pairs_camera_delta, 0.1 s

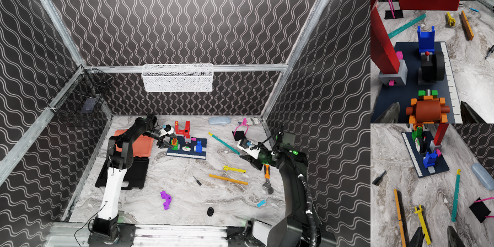R 269 140 727, -51 4 86, 49 -81 33, 29. L -72 110 957, 89 41 20, -17 72 -68, 74. Camera 870, -3 -66 -75

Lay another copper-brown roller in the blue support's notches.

R: position x=+0 y=+0 z=+0 rotation rx=-0.1 ry=+0.0 rz=+0.0 grip=-1 | L: position x=-12 y=-11 z=-11 rotation rx=+0.0 ry=+0.3 rz=-0.3 grip=+1
